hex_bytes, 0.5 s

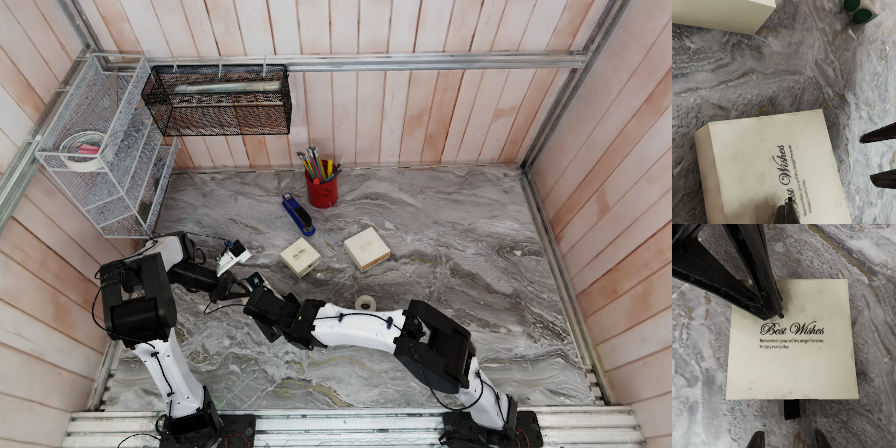R -176 910 358, -42 77 48, 75 0 66, 25. L -244 918 411, 80 60 -5, 39 -57 -72, 0. Camera 968, -2 83 56, 100 2 0

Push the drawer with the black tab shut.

8047FD7F4800800800B77800800800800800800FFF
